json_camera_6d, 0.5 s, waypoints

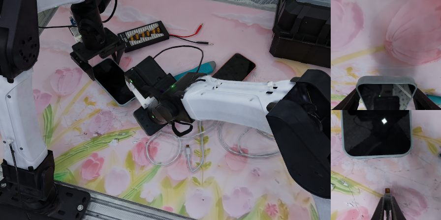R -34 16 792, -25 14 96, 78 -56 29, 8. L -161 -110 844, 8 60 80, 75 -56 35, 73. Camera 720, -1 -52 -85
{"right": {"position": [-0.034, 0.016, 0.792], "rotation": [-0.572, -0.819, -0.030, 0.779, -0.555, 0.291], "gripper": 0.008}, "left": {"position": [-0.161, -0.110, 0.844], "rotation": [-0.652, -0.572, 0.498, 0.754, -0.558, 0.345], "gripper": 0.073}}

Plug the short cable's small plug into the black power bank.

{"right": {"position": [-0.059, -0.012, 0.782], "rotation": [-0.530, -0.833, -0.159, 0.771, -0.551, 0.319], "gripper": 0.000}, "left": {"position": [-0.160, -0.110, 0.844], "rotation": [-0.656, -0.566, 0.500, 0.750, -0.564, 0.347], "gripper": 0.032}}
